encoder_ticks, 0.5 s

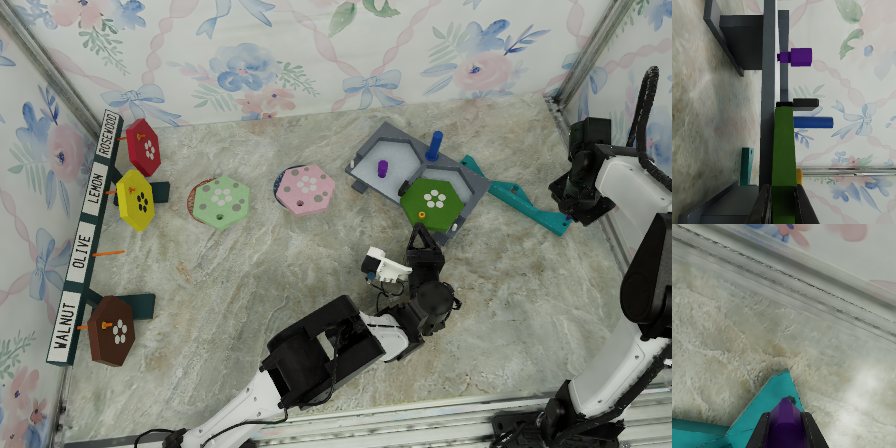R joints -13 112 82 -44 19 49, 397 -461 71, 15 -38 -91, -92 -40 2, 19. L joints -63 145 80 67 -59 -88, 374 -130 86, 100 -9 0, 0 0 100, 15. Camera 3 52 853, 47 -2 -88, -9 -100 -2
1896,3324,2978,1548,2265,2610,19,1332,3694,2963,2808,1375,1048,15

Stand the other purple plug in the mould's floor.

1896,3324,2978,1548,2265,2610,0,1320,3676,2942,2794,1351,1047,0
